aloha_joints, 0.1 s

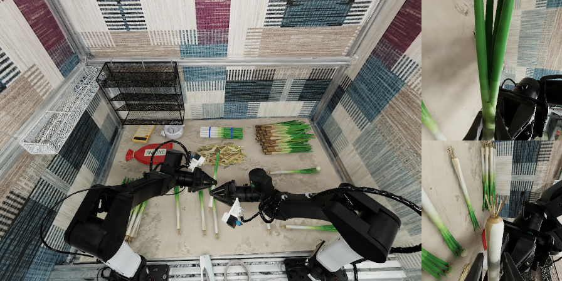R joints 40 94 33 42 -40 -102, 238 35 124, 13 96 -26, 6 25 97, 23. L joints -20 96 48 1 62 -43, 286 39 123, -3 -94 -35, -5 -35 94, 13. Camera -45 51 798, 63 -1 -78, -4 -100 -1
[-0.354, 1.679, 0.839, 0.015, 1.087, -0.745, 0.14, 0.706, 1.647, 0.571, 0.737, -0.701, -1.788, 0.25]

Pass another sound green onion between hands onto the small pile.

[-0.328, 1.666, 0.855, -0.056, 1.109, -0.696, 0.12, 0.706, 1.579, 0.539, 0.678, -0.660, -1.782, 0.39]
